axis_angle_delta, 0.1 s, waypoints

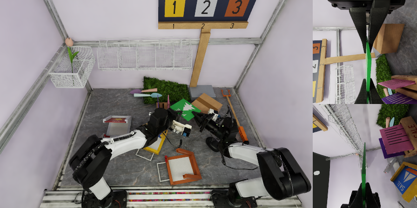R 359 -138 215, 72 69 0, -17 18 -97, 3. L 353 -63 230, 66 -71 -24, -16 18 -97, 3. Camera -117 64 877, 63 -1 -77, -1 -100 0

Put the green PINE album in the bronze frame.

right position: -0.3 -0.2 -0.1; rotation: 0.41 0.77 0.49 0.4; gripper: 4.1
left position: 0.0 0.0 0.0; rotation: 0.96 -0.19 0.21 0.2; gripper: 0.0
